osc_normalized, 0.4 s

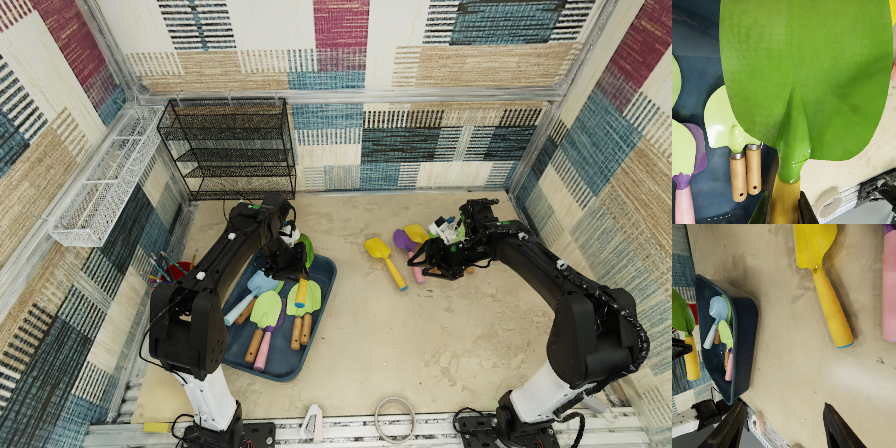R 342 -149 149, 17 67 -72, -4 -72 -69, 57. L 324 145 149, -2 -40 -92, 1 -92 40, 19. Camera -116 64 876, 64 -1 -77, -3 -100 -1

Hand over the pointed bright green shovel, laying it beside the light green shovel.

[-0.086, 0.250, 0.083, 0.383, -0.054, 0.023, -0.39, 0.124, -0.196, 0.037, -0.433, -0.045, -0.038, 1.00]
